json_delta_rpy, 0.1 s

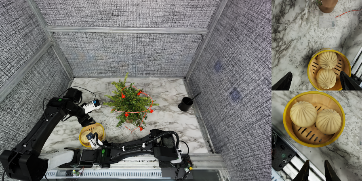R 63 153 100, 50 36 -78, 66 -75 8, 27. L 214 217 178, 19 -36 -91, -86 -51 2, 85. Camera -138 -51 860, 64 -1 -77, -1 -100 1

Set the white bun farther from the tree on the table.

{"right": {"position": {"x": 5.0, "y": -5.7, "z": 1.2}, "rotation": {"roll": 0.6, "pitch": -0.7, "yaw": -4.0}, "grip": 0.29}, "left": {"position": {"x": -5.3, "y": 1.2, "z": -4.8}, "rotation": {"roll": 0.0, "pitch": -0.1, "yaw": -0.3}}}
